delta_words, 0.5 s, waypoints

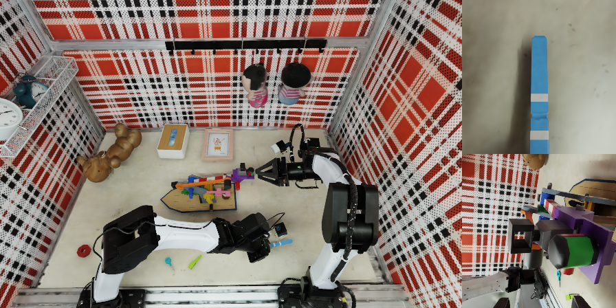R 96 673 472, -96 27 9, 28 94 18, 40. L 119 833 290, 61 78 16, 25 0 -97, 11. Camera 879, 0 77 64, 100 1 0

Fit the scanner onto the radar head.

R right 0 L left 4 up 51 away 22 tipaway 2 cw 1 tipright 4 close 11
